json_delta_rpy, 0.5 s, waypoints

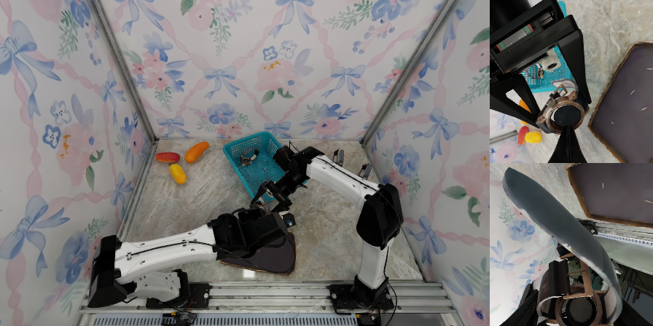R 226 35 207, -49 71 -51, -54 -71 -46, 67. L 186 49 226, 71 -24 -66, -71 -27 -65, 0. Camera -125 106 871, 63 -2 -77, 0 -100 2

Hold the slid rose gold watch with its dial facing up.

{"right": {"position": {"x": 0.8, "y": 6.1, "z": 6.7}, "rotation": {"roll": 2.5, "pitch": -0.1, "yaw": 0.4}, "grip": 0.66}, "left": {"position": {"x": 2.5, "y": -0.3, "z": 9.7}, "rotation": {"roll": -1.5, "pitch": -1.0, "yaw": 0.5}}}
